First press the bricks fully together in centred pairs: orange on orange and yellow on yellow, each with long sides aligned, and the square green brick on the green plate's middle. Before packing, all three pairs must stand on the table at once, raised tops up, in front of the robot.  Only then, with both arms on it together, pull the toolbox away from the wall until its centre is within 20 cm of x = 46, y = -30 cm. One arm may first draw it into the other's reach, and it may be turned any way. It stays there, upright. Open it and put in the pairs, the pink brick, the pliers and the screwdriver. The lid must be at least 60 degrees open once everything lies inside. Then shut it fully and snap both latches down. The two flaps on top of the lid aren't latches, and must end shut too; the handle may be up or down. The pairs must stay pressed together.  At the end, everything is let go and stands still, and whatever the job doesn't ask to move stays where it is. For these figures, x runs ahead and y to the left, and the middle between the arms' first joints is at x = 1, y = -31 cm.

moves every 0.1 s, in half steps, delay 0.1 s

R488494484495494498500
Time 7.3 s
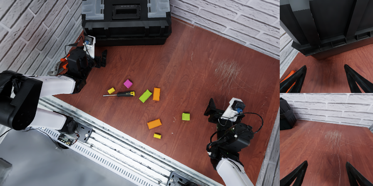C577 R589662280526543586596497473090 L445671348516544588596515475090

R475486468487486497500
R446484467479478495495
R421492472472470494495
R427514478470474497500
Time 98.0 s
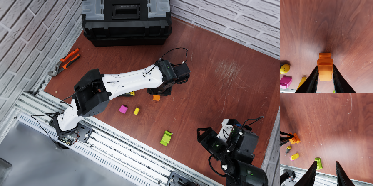C577 R566664247488592536570534437044 L520682295498600502598502481031

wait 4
L496500500
hold
hold
hold
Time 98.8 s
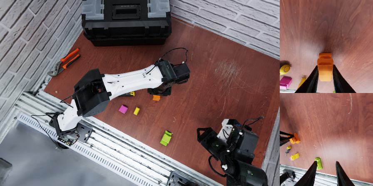C577 R566664247488592536570534437044 L520682295498600502598502481031

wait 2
L499502498
L501506497
L501508497
L504508500
L504508500
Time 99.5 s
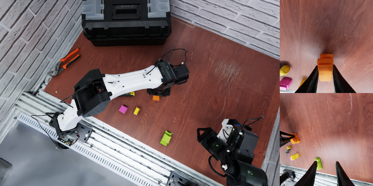C577 R566664247488592536570534437044 L519684294497600502598503481031

L506508499
L504506500
L504504500
L504502498
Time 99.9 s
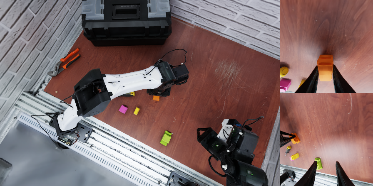C577 R566664247488592536570534437044 L520684295498600502598503481031

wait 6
L499500498
L499502498
L499504498500494500490
L498508496500490500490
L498510496500500500490
L497510495500512500490
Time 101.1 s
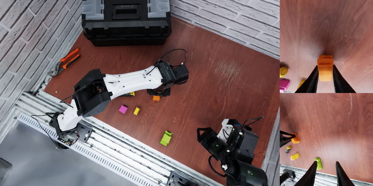C577 R566664247488592536570534437044 L520684295498600503598502483031

L496508493500504500490
L496508493498490501490
L496508493500498500490
L496508493499510503490
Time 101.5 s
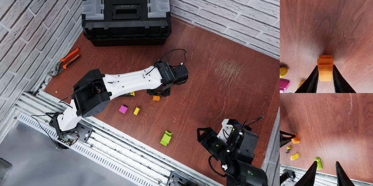C577 R566664247488592536570534437044 L520684295499600503599502483031

L496506496499508503490
L497506499499502503490
L497506499
L497506499
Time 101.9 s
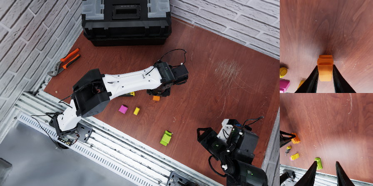C577 R566664247488592536570534437044 L520684295499600503598501482031

L497506499
L497506499
L500500500500500500490
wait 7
L501500497499496503490
L504504494497492504490
L505506493499502503490
L507510492499514503490
L507512492498504501490
L509514491498492501490
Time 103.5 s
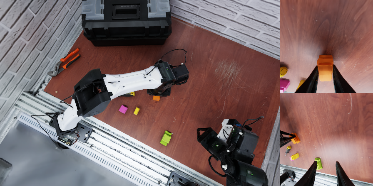C577 R566664247488592536570534437044 L520684295498600503598502482031

L508516489500500500490
L508516489500512500490
L509516491500504500490
L508516489498492501490
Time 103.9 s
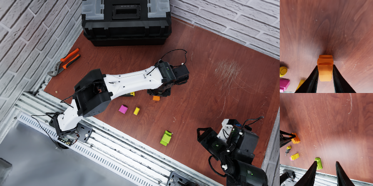C577 R566664247488592536570534437044 L520684294498600503598503482031

L505516493498502501490
L503516496500514500490
L500516500500504500490
L497514504500492500490
